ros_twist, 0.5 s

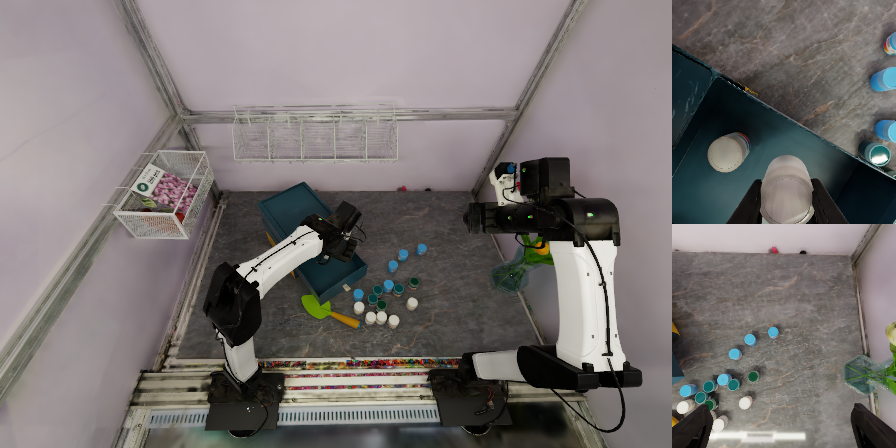R 287 -301 390, 64 0 -77, 0 -100 0, 89. L 344 38 168, 38 -19 -90, -43 -90 1, 32. Camera -126 70 891, 62 -2 -78, -2 -100 1

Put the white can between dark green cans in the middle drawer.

right_twist: {linear: {x: 0.000, y: 0.000, z: 0.000}, angular: {x: 0.00, y: 0.00, z: 0.00}}
right_gripper: {position: 0.089}
left_twist: {linear: {x: 0.017, y: 0.004, z: -0.005}, angular: {x: 0.00, y: 0.01, z: 0.01}}
left_gripper: {position: 0.026}
